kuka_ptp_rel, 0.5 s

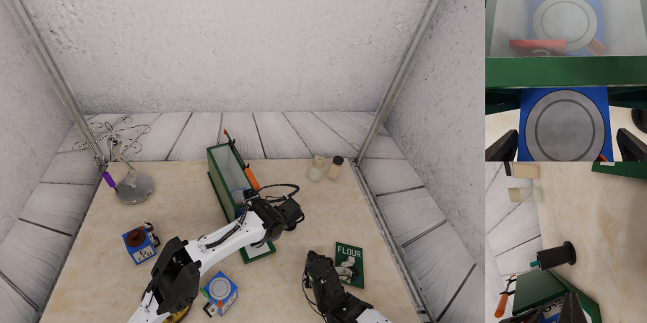R joints 33 54 10 10 33 111, 268 -240 85, 88 -8 -46, -46 7 -89, 0. L joints -56 137 127 -69 -35 -72, 368 -59 105, 57 19 -80, 34 -94 1, 93. Camera -75 5 863, 69 -4 -72, -4 -100 2

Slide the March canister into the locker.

R: PTP_REL {A1 12.37, A2 15.27, A3 4.36, A4 14.39, A5 -1.84, A6 -1.66}
L: PTP_REL {A1 -0.95, A2 0.37, A3 3.14, A4 -4.65, A5 -0.27, A6 -1.37}
L: GRIP(94.0)
